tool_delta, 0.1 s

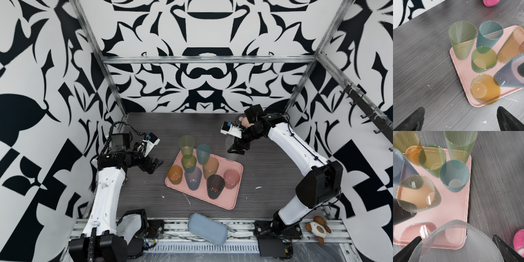R 167 671 471, -54 83 17, 24 -4 97, 82. L -188 674 402, 46 71 53, 74 1 -67, 90. Camera 896, 0 78 63, 100 0 0

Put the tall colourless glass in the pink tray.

R508486504507502498493 L502498491498501501501
